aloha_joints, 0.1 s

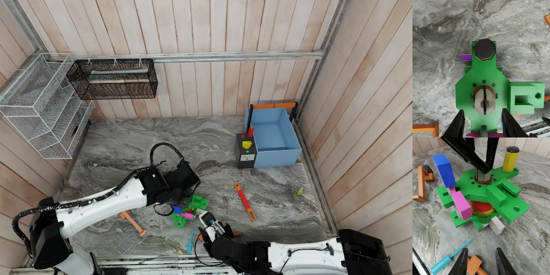R joints 80 50 10 7 36 21, 140 -74 98, 69 56 -46, 63 -78 0, 34. L joints -58 97 82 -58 -14 -39, 229 8 152, 35 -11 -93, -30 -95 0, 43. Camera -115 -96 903, 63 1 -78, -2 -100 -3
[-1.013, 1.694, 1.423, -1.008, -0.240, -0.685, 0.46, 1.401, 0.876, 0.176, 0.125, 0.630, 0.363, 0.36]

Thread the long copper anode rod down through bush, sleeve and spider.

[-0.970, 1.643, 1.464, -1.079, -0.193, -0.606, 0.47, 1.246, 0.754, 0.148, 0.052, 0.319, 0.151, 0.36]
